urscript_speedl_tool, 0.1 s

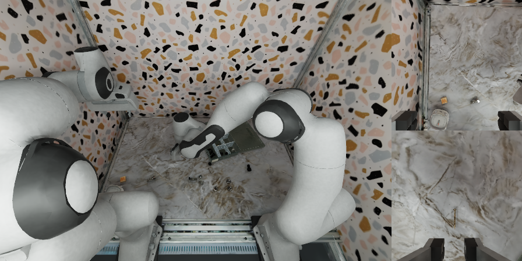R -59 799 522, 0 100 2, 55 -2 84, 19. L -338 511 521, 0 100 -1, 100 0 3, 78. Camera 894, 1 76 65, 100 -1 0

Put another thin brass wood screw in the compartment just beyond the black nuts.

speedl(in_tool([0.000, 0.000, 0.000, 0.00, 0.00, 0.00]), a=5) # right
rq_move(192) # right
speedl(in_tool([0.000, 0.000, 0.000, 0.00, 0.00, 0.00]), a=5) # left
rq_move(0) # left
